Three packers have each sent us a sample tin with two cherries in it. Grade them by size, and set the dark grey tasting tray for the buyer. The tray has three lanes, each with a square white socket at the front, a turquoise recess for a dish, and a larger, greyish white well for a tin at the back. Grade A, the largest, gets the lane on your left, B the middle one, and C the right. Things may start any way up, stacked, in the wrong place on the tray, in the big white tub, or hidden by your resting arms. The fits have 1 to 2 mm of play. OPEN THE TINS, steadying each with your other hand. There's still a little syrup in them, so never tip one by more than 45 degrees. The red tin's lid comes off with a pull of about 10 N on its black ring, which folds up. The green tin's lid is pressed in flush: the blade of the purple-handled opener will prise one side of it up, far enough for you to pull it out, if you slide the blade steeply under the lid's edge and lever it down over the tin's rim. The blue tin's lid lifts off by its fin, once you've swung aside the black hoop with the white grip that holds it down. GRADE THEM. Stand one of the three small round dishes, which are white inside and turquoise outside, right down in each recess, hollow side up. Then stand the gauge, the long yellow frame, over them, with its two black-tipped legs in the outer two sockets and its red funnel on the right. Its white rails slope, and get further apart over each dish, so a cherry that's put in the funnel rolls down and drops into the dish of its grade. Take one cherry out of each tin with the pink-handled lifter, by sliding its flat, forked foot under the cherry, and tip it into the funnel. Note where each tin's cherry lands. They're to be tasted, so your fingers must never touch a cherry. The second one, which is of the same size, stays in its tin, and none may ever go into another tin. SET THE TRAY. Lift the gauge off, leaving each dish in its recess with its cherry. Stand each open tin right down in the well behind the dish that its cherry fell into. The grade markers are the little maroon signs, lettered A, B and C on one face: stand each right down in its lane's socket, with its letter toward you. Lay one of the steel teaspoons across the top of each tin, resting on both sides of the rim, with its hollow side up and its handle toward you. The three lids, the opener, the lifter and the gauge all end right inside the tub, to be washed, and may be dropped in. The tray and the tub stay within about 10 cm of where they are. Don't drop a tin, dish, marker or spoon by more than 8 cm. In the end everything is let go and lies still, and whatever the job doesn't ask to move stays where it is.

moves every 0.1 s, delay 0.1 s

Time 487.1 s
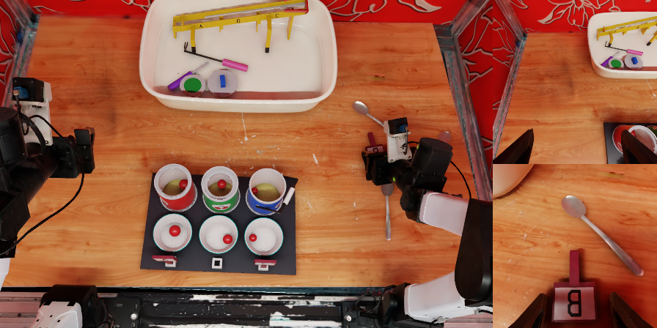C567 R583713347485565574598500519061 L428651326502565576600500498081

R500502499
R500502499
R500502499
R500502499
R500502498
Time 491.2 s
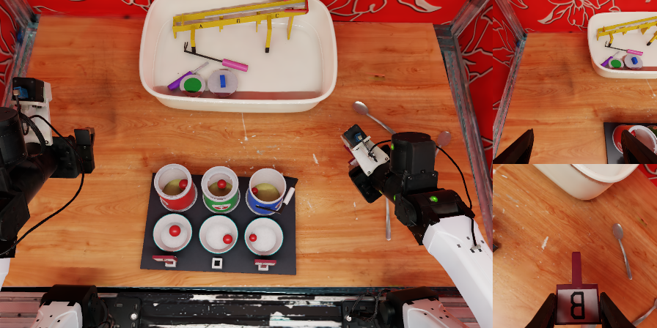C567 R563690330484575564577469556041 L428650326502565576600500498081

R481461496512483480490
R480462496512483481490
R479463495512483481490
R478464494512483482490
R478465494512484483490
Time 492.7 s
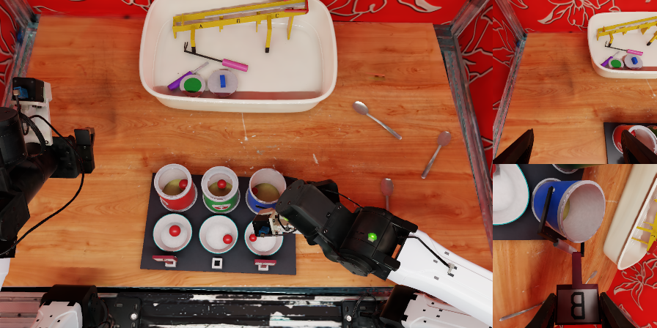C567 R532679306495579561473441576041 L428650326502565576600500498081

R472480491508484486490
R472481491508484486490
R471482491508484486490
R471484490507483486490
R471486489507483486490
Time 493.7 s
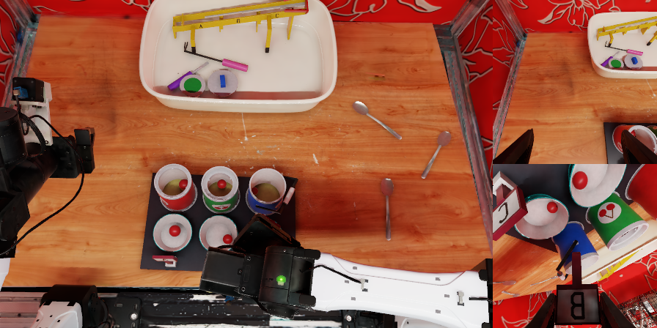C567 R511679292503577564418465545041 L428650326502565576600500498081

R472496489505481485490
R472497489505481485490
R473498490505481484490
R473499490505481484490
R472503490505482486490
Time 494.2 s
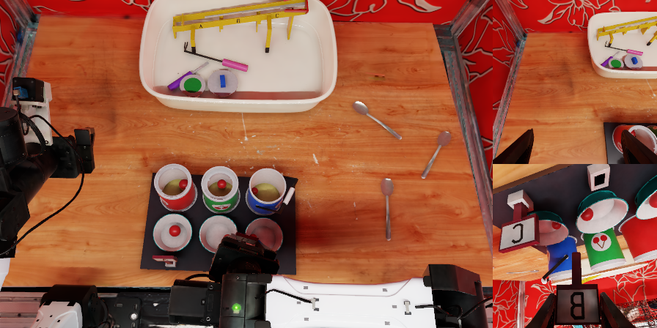C567 R502683286505575566404486523041 L428650326502565576600500498081

R473506490504484488490
R475504492504488491490
R478504494503492496490
R482502497503495500490
R485502498503497502490
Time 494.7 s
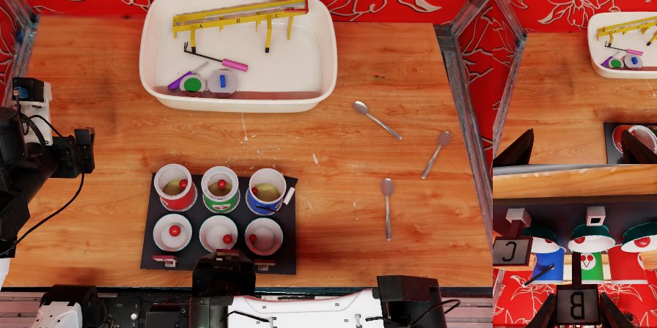C567 R496688281507573568400502508041 L428650326502565576600500498081

R484501499503498503490
R483501499503499504490
R483500500502499505490
R482499500502500506490
R482498500502500507490
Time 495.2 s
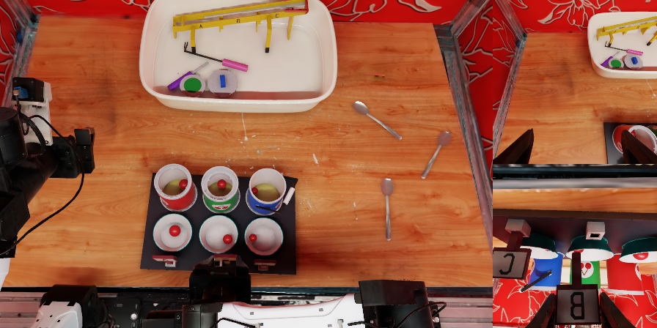C567 R494692279508572569400507505041 L428650326502565576600500498081

R483498499502500507490
R485496500502500507490
R486494501502500507490
R487494502502500506490
R487494502502500506490
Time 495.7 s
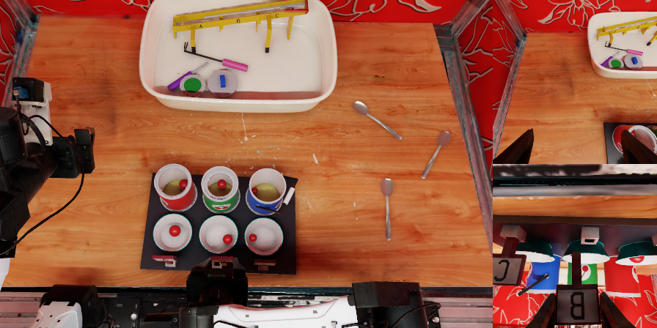C567 R493694279508572569400506505041 L428650326502565576600500498081

R487494502502500506490
R487493502502500506490
R489494502502500505490
R493495502501500504490
R497498501
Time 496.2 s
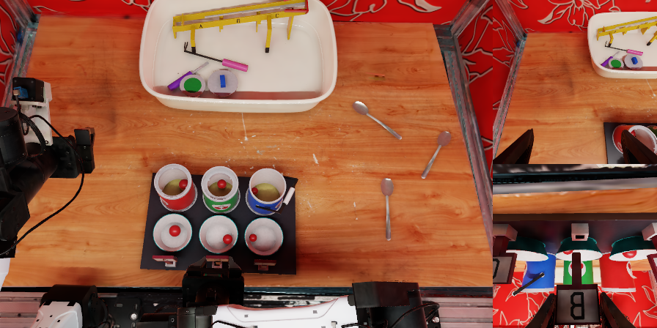C567 R490693279505572569400502505041 L428650326502565576600500498081

hold
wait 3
R501504501
R500509502
R501513502
R503518503
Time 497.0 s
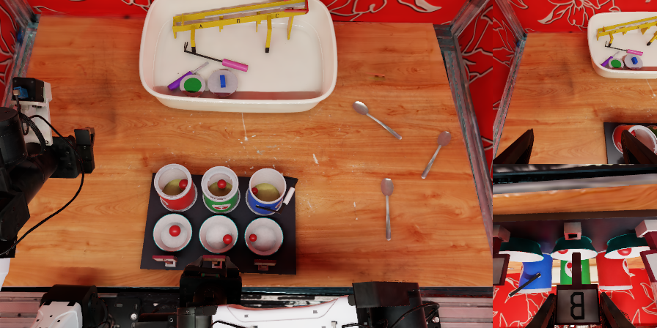C567 R489693279503572570400499505041 L428650326502565576600500498081

R504516503499500497490
R503512502499500497490
R503508501
R503506501
R504506501
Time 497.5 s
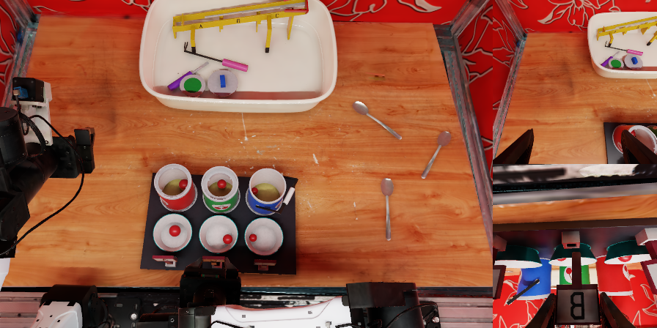C567 R489695279502572570400498505041 L428650326502565576600500498081

R504506501499500497490
R504506501
R504506501
R503506500
R502505500
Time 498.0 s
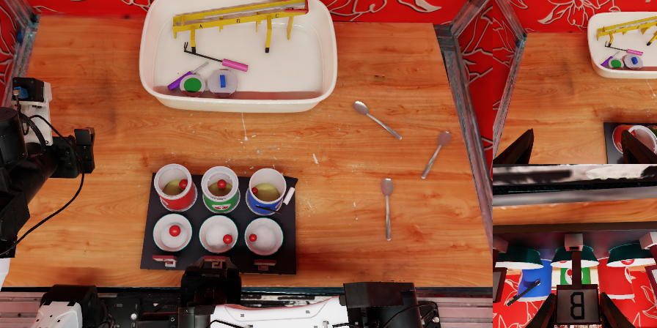C567 R489697279504572570400500505041 L428650326502565576600500498081

R500504499
R500505499
R499507499
R500509499
R499510499
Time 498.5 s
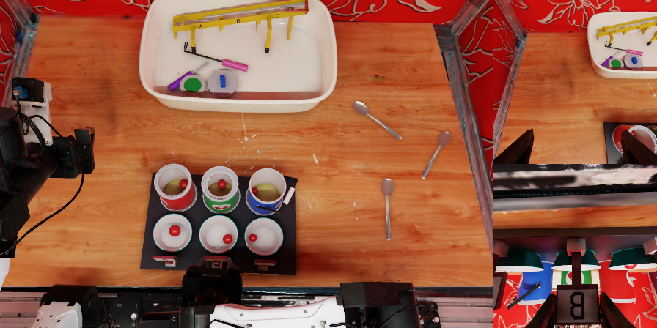C567 R490698280504572570400501505041 L428651326502565576600500498081

R499513499
R500512499
R499508500
hold
hold
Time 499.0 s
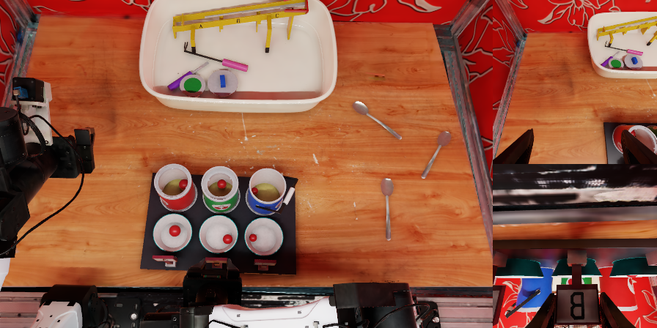C567 R490701279504572569400502505041 L428651326502565576600500498081

hold
R499500500500500501514
R499500500500500501514
R499500500500500501513
hold
hold
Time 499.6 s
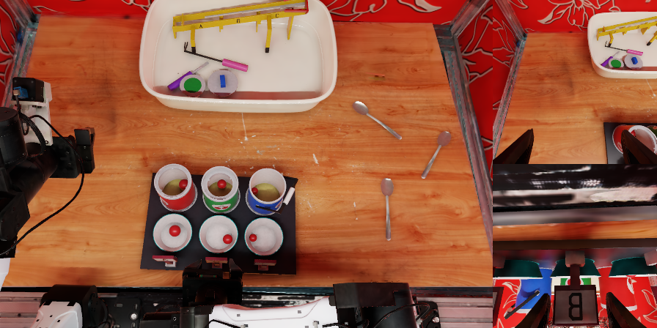C567 R489701279504572569400501505053 L428651326502565576600500498081

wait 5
R501487487
R501475476
R511463466499502501500
R521457459499504503500
R531466470497512506500
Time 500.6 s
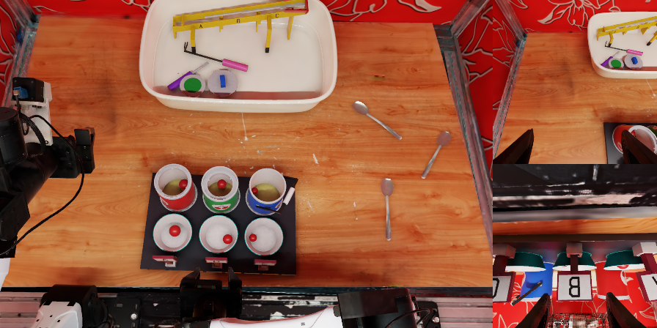C567 R490697273503572570400501504053 L428651326502565576600500498081

R533472482495519511500
R530478493494524515500
R529484496494526517500
R531490497495527516500
R533493499495527516500
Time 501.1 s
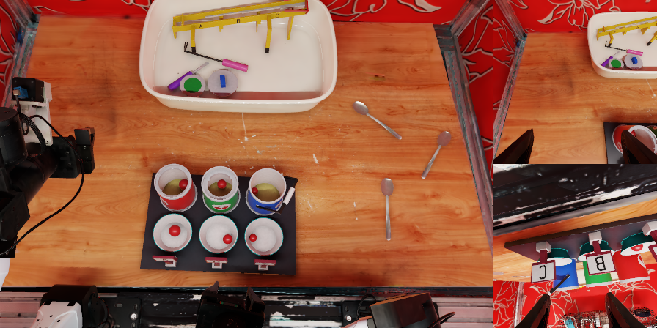C567 R499690266507575565403489523053 L428651326502565576600500498081

R532494501495527517500
R532494502495527518500
R531494503496527519500
R530496503496527519500
R528498504497527519500
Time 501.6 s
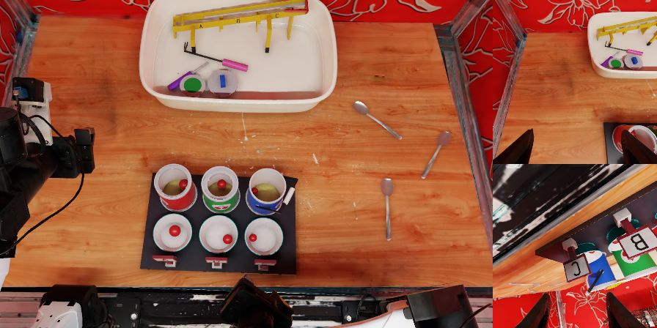C567 R511690267513579559418475552053 L428651326502565576600500498081

R526499504497527520500
R525499505497527521500
R524500505497527521500
R523500506498527521500
R523501506498527521500
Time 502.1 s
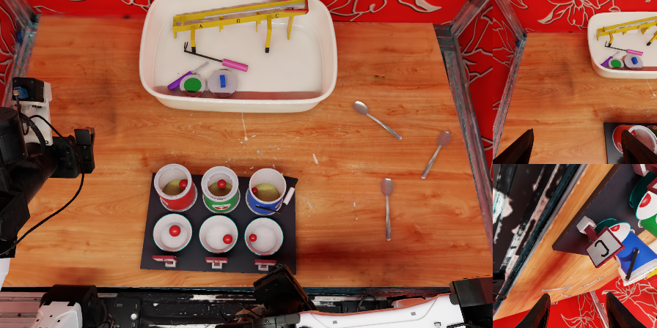C567 R522690270515582554441463572053 L428651326502565576600500498081

R523502507499527521500
R523502508499527521500
R522502509500526521500
R521502510500526521500
R521502510501526521500
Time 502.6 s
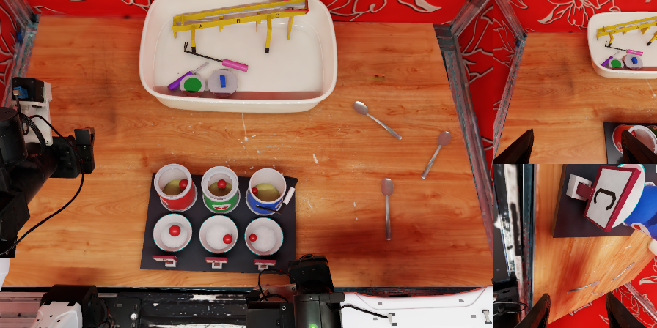C567 R535692274515586550478454586053 L428651326502565576600500498081

R520503511501526521500
R520503512502526521500
R520503512502526521500
R519503513502525521500
R519503514503525521500
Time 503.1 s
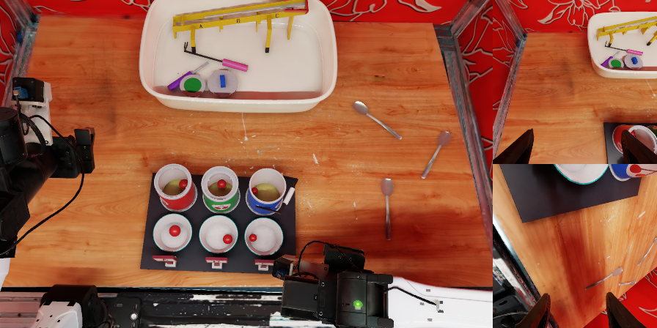C567 R547694279513587547516451586053 L428651326502565576600500498081

R518502515503524520500
R517502515504523520500
R517502516505523520500
R516502517505522520500
R515502518506522520500
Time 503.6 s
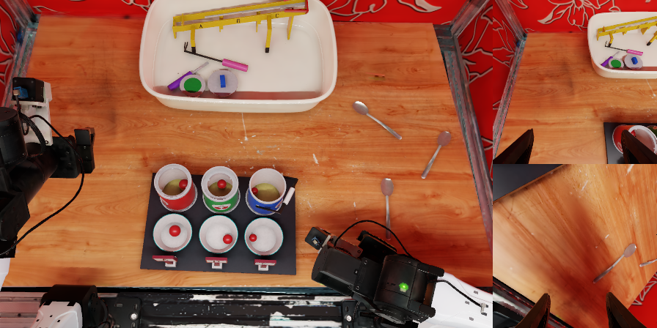C567 R559696285512587547552454572053 L428651326502565576600500498081

R514501519506521519500
R512501520507519519500
R511500522508518519500
R510500524509517518500
R509499526510516518500
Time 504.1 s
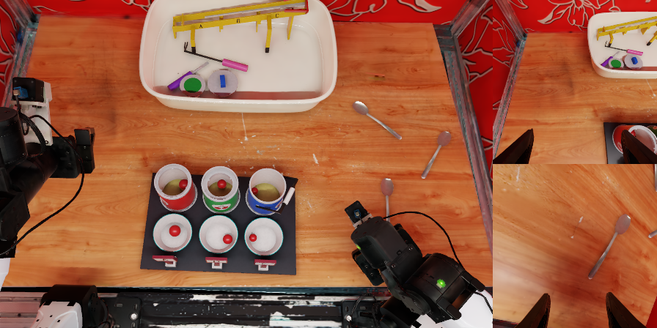C567 R569699290512587548580463548053 L428651326502565576600500498081

R507497528512515518500
R506496529514515518500
R505495531515515518500
R504494531515514517500
R500491528514509514500
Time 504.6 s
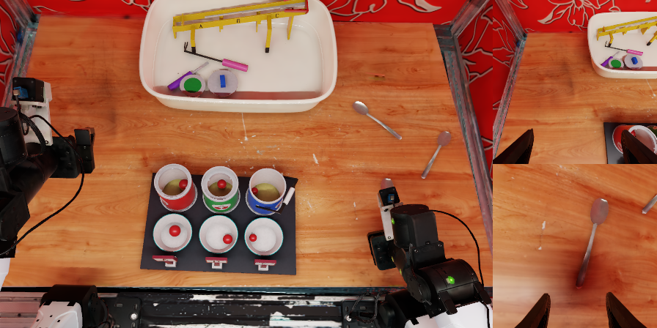C567 R578702295512586550595475519053 L428651326502565576600500498081

R498491527514508512500
R499491526514508511500
R500493525513510511500
R501491522513509510500
R499490522513509509500
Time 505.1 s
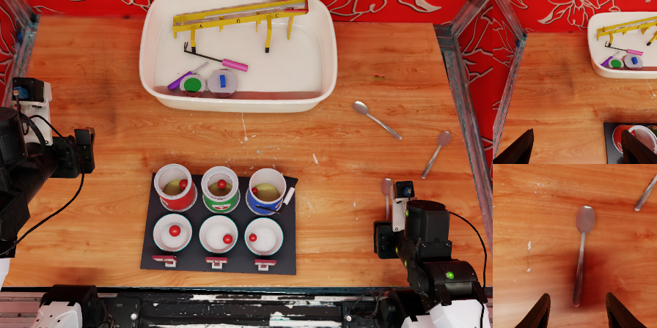C567 R581704300510583554599486502053 L428651326502565576600500498081

R499491522513510509500
R500491522513511510500
R501492521513512510500
R500490520512509508500
R499488518511506506500
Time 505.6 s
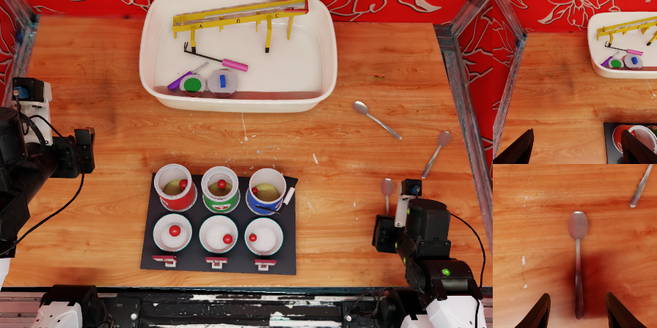C567 R582706303511581558599495489053 L428651326502565576600500498081

R498487516510503504500
R498487514510502503500
R498488513509502503500
R498488513509501503500
R499489512507501502500
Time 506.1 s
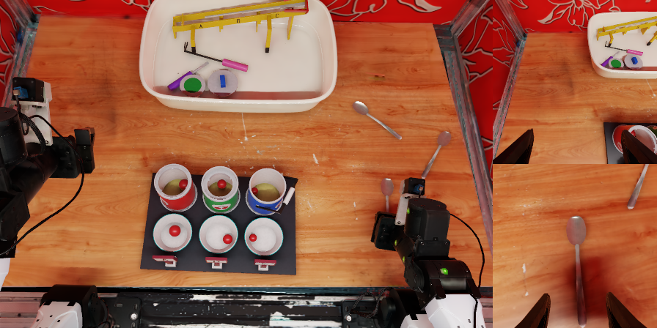C567 R582706305511579560599498485053 L428651326502565576600500498081

R499491509506500501500
R499494505503500501500
R500496502
R500499500
hold
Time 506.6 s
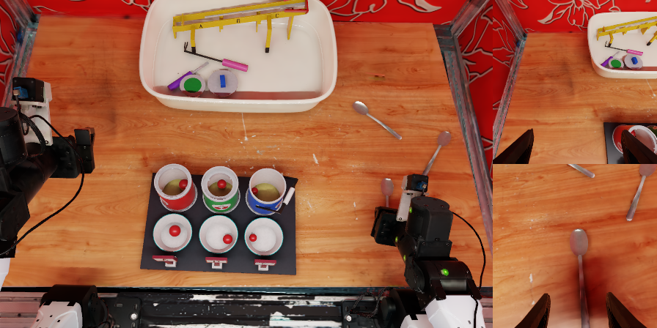C567 R582704307510576565599500485053 L428651326502565576600500498081

hold
hold
R503504505500499499474
R505510509500497499474
R507515513500496499486
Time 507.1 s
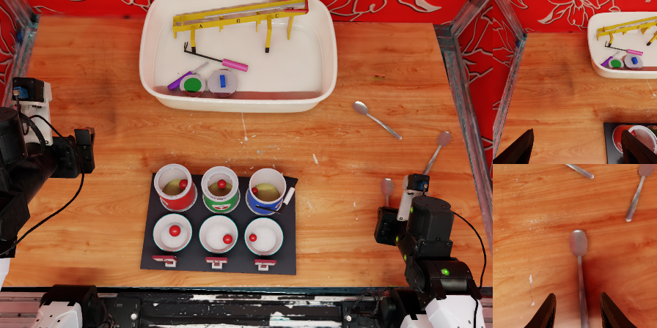C567 R583704308510576565599501484035 L428651326502565576600500498081

R506519513500494499500
R502513512501494499500
R499505510503494499500
R498500507503495498500
R498500504502496499500
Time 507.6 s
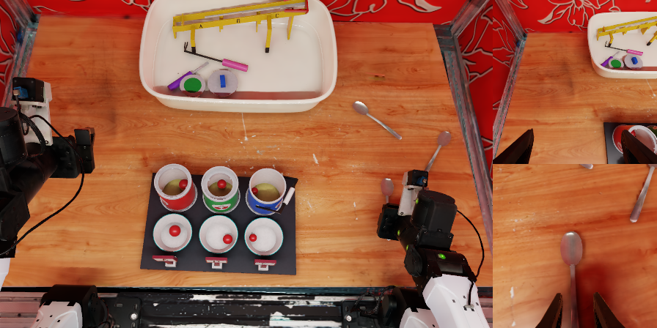C567 R585709311508577563599501486028 L428651326502565576600500498081

R499503500
R499508502
R499511503
R499512505
R500511505
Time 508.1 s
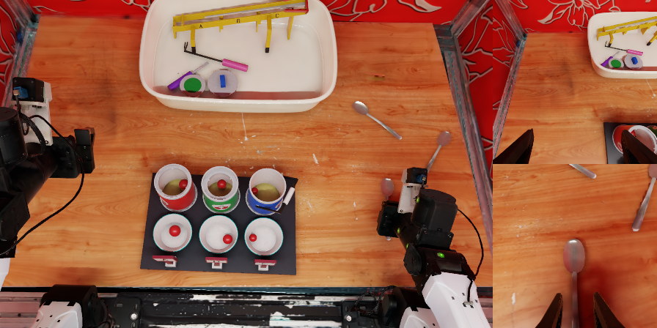C567 R585709313508575565599500488028 L428651326502565576600500498081

R500507505
R500504506
R500506505
R500508503
R499507501
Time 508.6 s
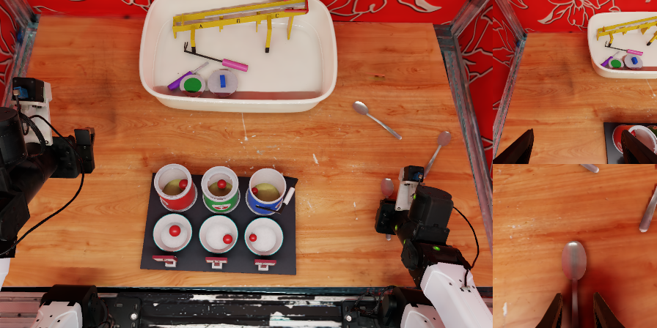C567 R585713315507576564599500488028 L428651326502565576600500498081

R499504501
R499503500
R500504499
R500504498
R499505497
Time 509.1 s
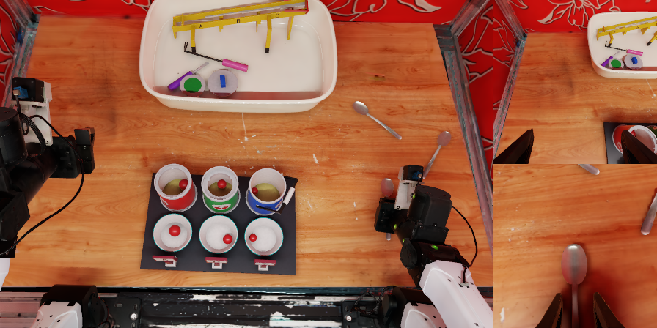C567 R586713316507576565599500488028 L428651326502565576600500498081

R499504497
R499503498
R500502498
R500502498
R500502498
R499502498
R499502498
R500502498499500500471
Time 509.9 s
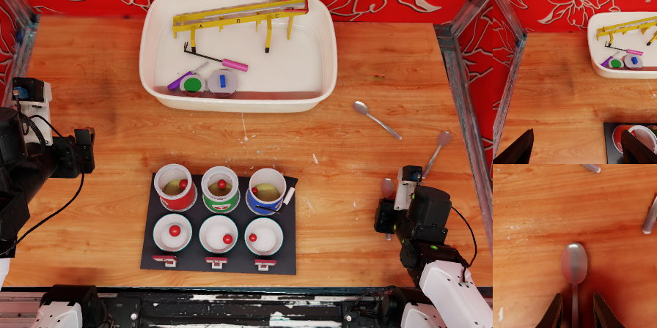C567 R585713315507576565599500489028 L428651326502565576600500498081

R500502498499501500471
R500502498499501500490
R501502498499501500494
R501502498499501499494
R501502498499501499494
R501489498 L500481500
R500475498 L500462500
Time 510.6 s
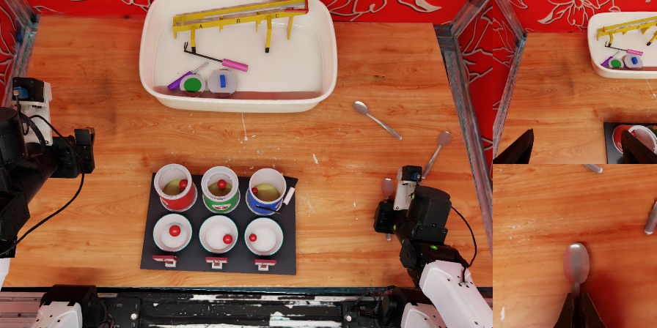C567 R585713315507576565599500489007 L428650326502565576600500498081

R487457499 L500442500
R474441504501499501494 L500437498
R466445505 L501465494
R469458501500503502494 L501492492495500500500
R474472498498506501494 L501510490493501500500
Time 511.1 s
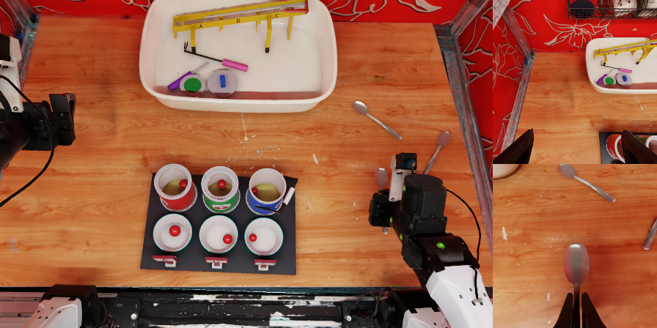C567 R577699316504575566600500495007 L428628329502560580600500498081

R474473500499507501494 L501509493495500500500
R471469504502507501494 L500506495497500500500
R469466506504507502494 L500504497
R467467508505507502494 L500503498
R467469508505508502494 L500502498
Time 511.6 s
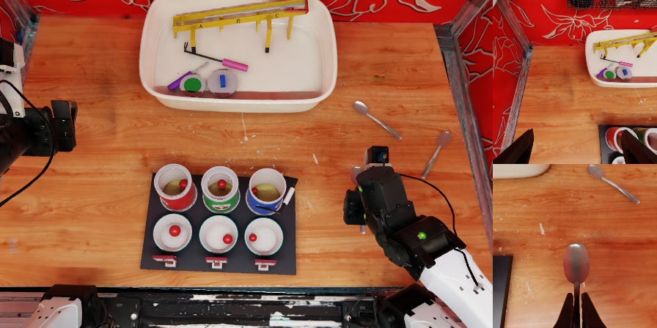C567 R561692315503579561600498498007 L428630327502564577600500498081

R465470508505507502494
R477474508505507503494
R476475509505507503494
R471475508505506503494
R460474508504504502494
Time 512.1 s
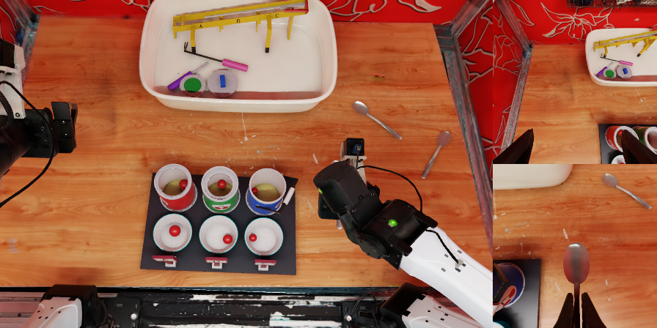C567 R549687316504579561600498495007 L428631326502565576600500498081

R470476508505504503494
R472477508505505503494
R470478507505505503494
R460477507504504502494
R469480507504504503494
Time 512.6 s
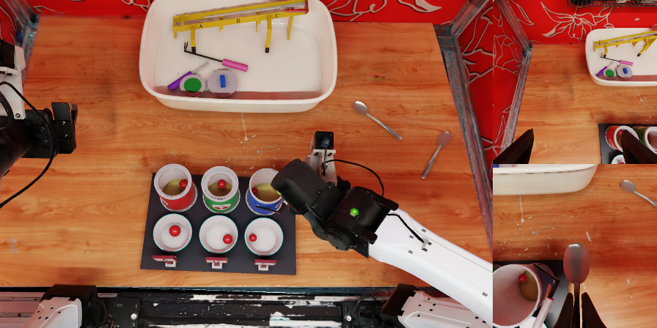C567 R533682317504579561600498496007 L428631326502565576600500498081

R471481507504504502494
R469482506504504502494
R459481507504503502494
R469483506504502502494
R470484506504503502494
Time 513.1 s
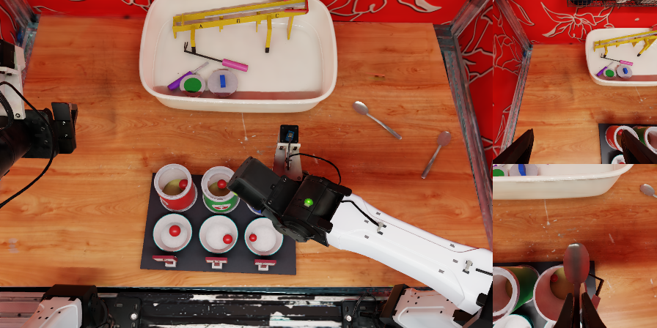C567 R520680318504579561600498496007 L428631326502565576600500498081

R468484506504503501494
R458484507504502502494
R469487505504502501494
R471489504504502501494
R468488505504502501494
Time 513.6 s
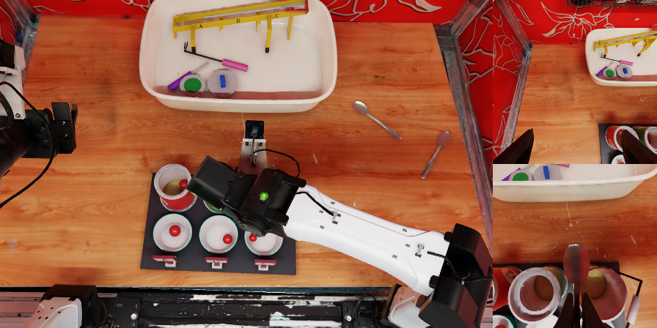C567 R505678319503579561600499496007 L428631326502565576600500498081

R458487506504502501494
R468489505503502501494
R470492504503502500494
R470493504503502500494
R462493505504501501494
